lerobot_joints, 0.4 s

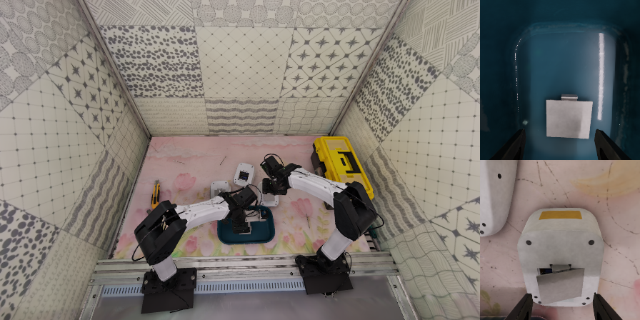R joints 30 97 67 -45 8 36, 318 -143 84, 28 1 -96, -11 -99 -4, 57. L joints -56 100 62 -37 7 37, 182 -4 54, 3 -30 -95, -100 6 -5, 66. Camera -110 63 902, 60 -7 -80, -9 -100 2
{"right_j1.pos": 30.2, "right_j2.pos": 97.0, "right_j3.pos": 67.0, "right_j4.pos": -44.9, "right_j5.pos": 7.8, "right_j6.pos": 35.9, "right_grip.pos": 62, "left_j1.pos": -55.7, "left_j2.pos": 99.6, "left_j3.pos": 61.9, "left_j4.pos": -37.0, "left_j5.pos": 7.1, "left_j6.pos": 37.3, "left_grip.pos": 71}

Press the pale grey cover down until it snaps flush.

{"right_j1.pos": 30.8, "right_j2.pos": 100.4, "right_j3.pos": 66.9, "right_j4.pos": -42.8, "right_j5.pos": 9.2, "right_j6.pos": 36.9, "right_grip.pos": 22, "left_j1.pos": -55.7, "left_j2.pos": 99.6, "left_j3.pos": 61.9, "left_j4.pos": -37.0, "left_j5.pos": 7.0, "left_j6.pos": 37.3, "left_grip.pos": 72}
